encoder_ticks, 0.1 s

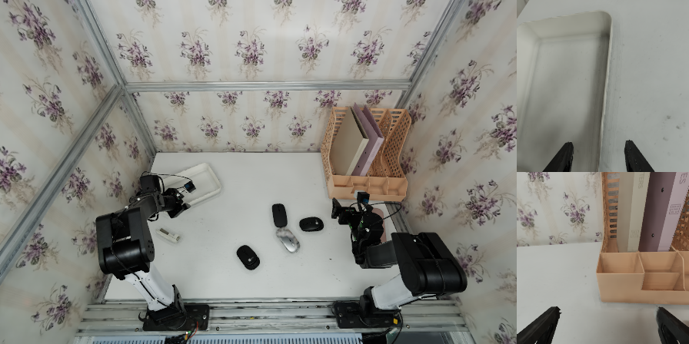R joints -1 90 12 65 -2 4, 366 -300 125, 98 3 -19, 1 -100 -7, 90. L joints 17 102 58 -17 28 68, 406 342 71, 55 -33 -77, -76 -58 -29, 46. Camera -127 49 895, 64 -1 -77, -1 -100 0
2033,3068,2190,2792,2025,2090,90,2240,3208,2710,1854,2370,2817,46

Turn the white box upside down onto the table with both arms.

2033,3068,2190,2792,2025,2090,90,2266,3245,2762,1772,2444,2911,45
